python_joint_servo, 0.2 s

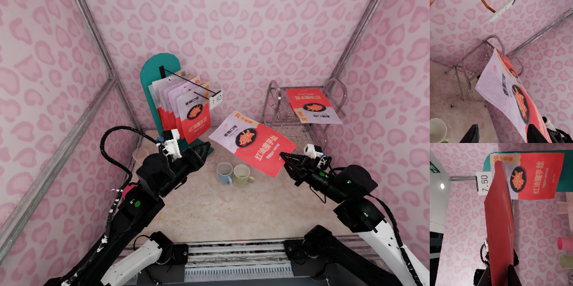R joints 29 32 45 -7 -19 92, 194 -136 405, 66 74 10, 7 8 -99, 12. L joints -38 43 58 -15 3 -53, 229 119 424, 76 -64 -1, -38 -46 80, 43. Camera -145 95 870, 66 -2 -75, -3 -100 0
right.servo_j([0.514, 0.550, 0.790, -0.124, -0.338, 1.603])
right.gripper.move(0.012)
left.servo_j([-0.660, 0.756, 1.012, -0.258, 0.046, -0.920])
left.gripper.move(0.043)

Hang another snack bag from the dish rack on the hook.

right.gripper.move(0.006)
left.servo_j([-0.684, 0.811, 1.014, -0.202, 0.027, -1.152])
left.gripper.move(0.044)
